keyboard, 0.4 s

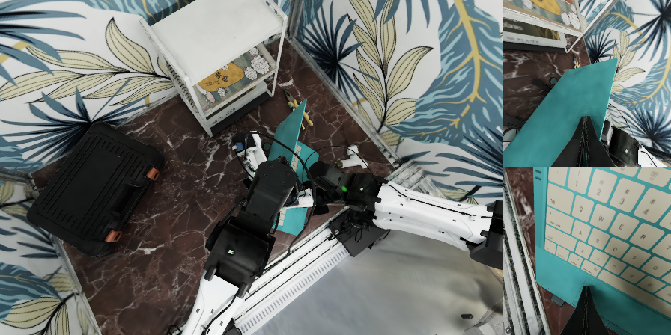R 160 750 76, -54 83 -15, -20 5 98, 0. L 77 491 143, 36 58 73, 73 -66 17, 0. Camera 814, 2 97 25, 100 -2 0

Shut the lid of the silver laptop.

L> d19 f5 s6 k1 q1
